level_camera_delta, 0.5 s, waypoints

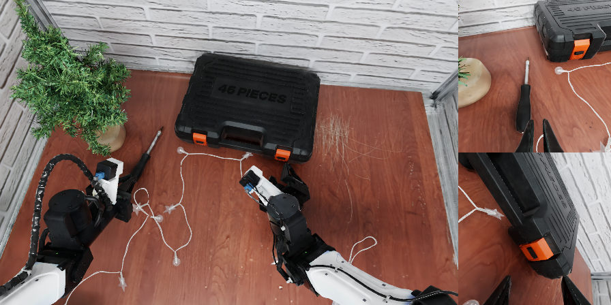R 126 675 246, 4 40 92, 58 -75 30, 53. L -238 673 231, 32 47 82, 93 0 -36, 11. Camera 757, 0 91 41, 100 0 0

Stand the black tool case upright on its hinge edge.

R435510524500480460495 L546488484500527499489
